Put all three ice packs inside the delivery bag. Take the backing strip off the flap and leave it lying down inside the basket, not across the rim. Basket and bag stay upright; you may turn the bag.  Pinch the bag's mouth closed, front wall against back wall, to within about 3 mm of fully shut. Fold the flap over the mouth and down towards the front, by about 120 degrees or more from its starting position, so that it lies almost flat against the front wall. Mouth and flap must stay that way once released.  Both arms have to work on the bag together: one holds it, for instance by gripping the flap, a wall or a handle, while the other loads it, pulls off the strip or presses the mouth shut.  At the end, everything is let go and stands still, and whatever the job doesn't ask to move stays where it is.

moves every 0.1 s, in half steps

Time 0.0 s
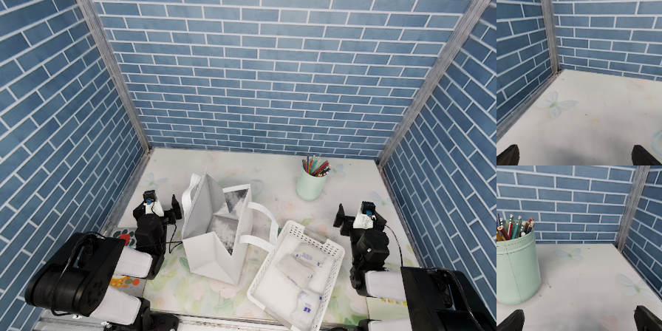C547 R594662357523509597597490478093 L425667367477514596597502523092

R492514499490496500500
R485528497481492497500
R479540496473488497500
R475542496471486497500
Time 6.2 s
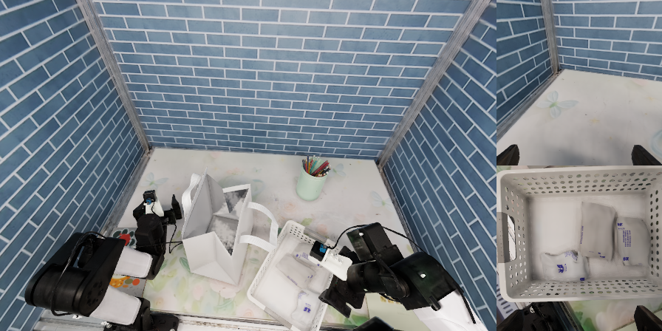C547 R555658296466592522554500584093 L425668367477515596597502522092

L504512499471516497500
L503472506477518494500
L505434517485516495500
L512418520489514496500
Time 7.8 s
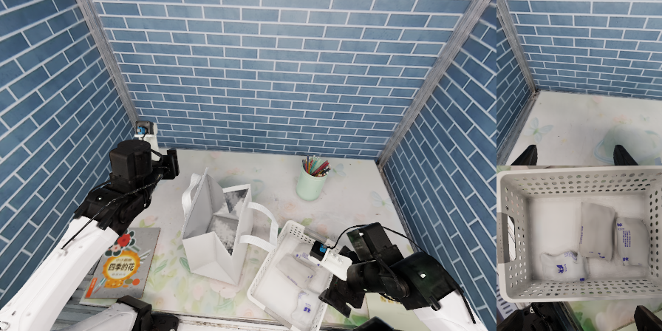C547 R555658296466591522554500584093 L444608366497532595600501503060

L551482446472496503490
L538490452476494502495
L540494452480496502490
L544492453484496499490
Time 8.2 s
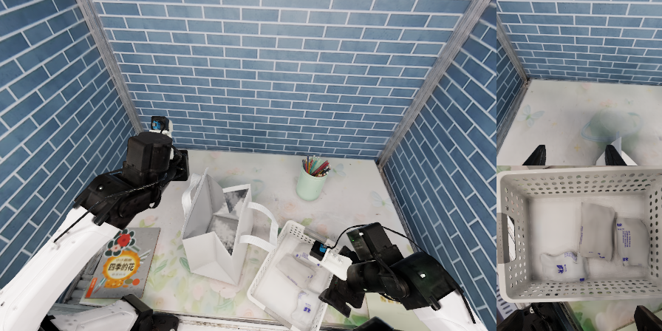C547 R555658296466591522554500584093 L455605359500542591600501499046

L543492457486496499494
L547496457487498498491
L547502455487496498491
L541504456490496500495
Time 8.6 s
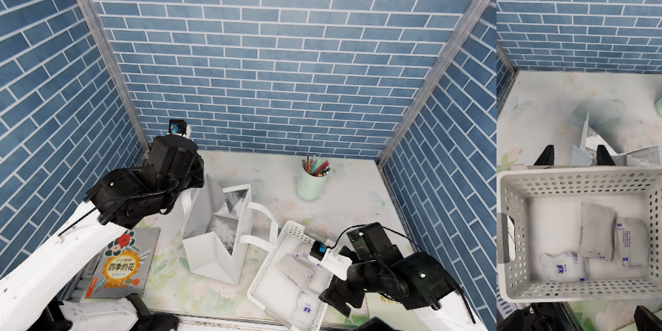C547 R555658296466591522554500584093 L467605352505549587600500495035

L543508456492496499491
L540514454492496499491
L535512457494496499495
L537516457496496499491
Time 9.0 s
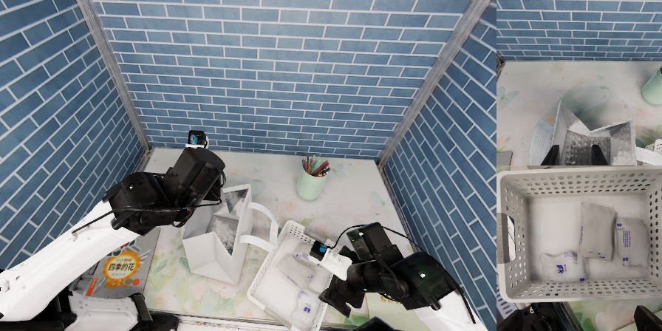C547 R555658296466591522554500584093 L477608345508553584600499491024

L536518455495496497491
L533516457497496496495
L532524455497496496500
L530528452498494498500
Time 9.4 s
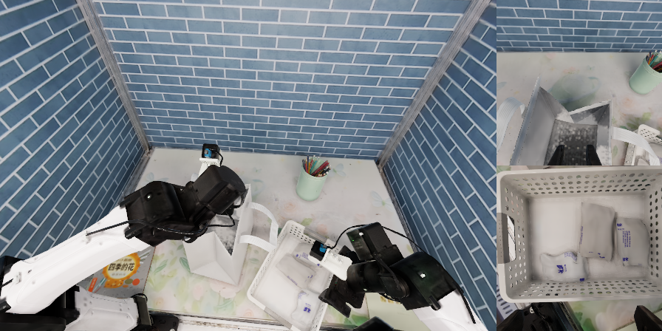C547 R555658296466591522554500584093 L486612338513556582599496487018

L526530454498496498500
L524544455496496503500
L519548458496496503500
L515544461499496504500
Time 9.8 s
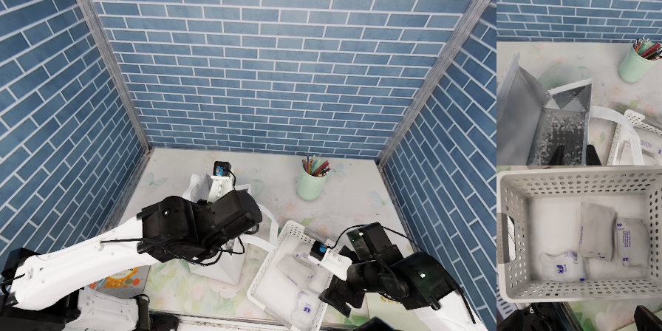C547 R555658296466591522554500584093 L492617330516558580599493485018

L512540465499496504500
L504534475501496504500
L499528482501496506500
L497524484503496506500
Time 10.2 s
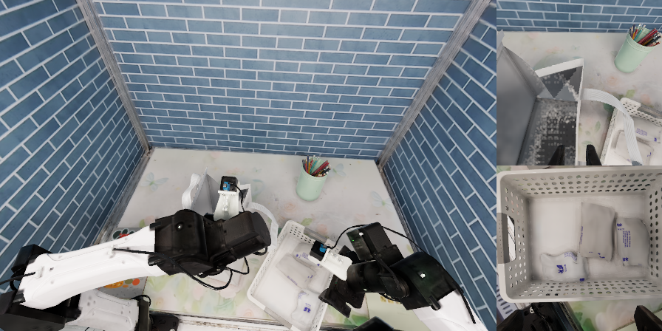C547 R555658296466591522554500584093 L495623325518560578598493484018

L496514491505496503500
L493514493505496507500
L491514496505496507500
L491514496505498507500
